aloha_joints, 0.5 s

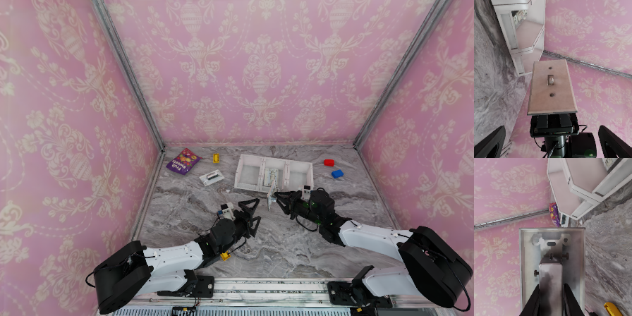R joints 38 79 29 34 -13 96, 294 -29 174, 60 75 -28, -31 -11 -95, 21. L joints -54 62 14 41 -13 -105, 226 52 185, 74 -66 -14, 26 8 96, 92. Camera -134 88 897, 65 5 -76, 5 -100 -3
[-0.949, 1.089, 0.240, 0.707, -0.229, -1.839, 0.99, 0.661, 1.387, 0.511, 0.599, -0.229, 1.678, 0.22]

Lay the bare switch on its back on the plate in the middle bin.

[-0.945, 1.189, 0.291, 0.781, -0.200, -1.835, 1.00, 0.670, 1.405, 0.493, 0.695, -0.200, 1.689, 0.00]
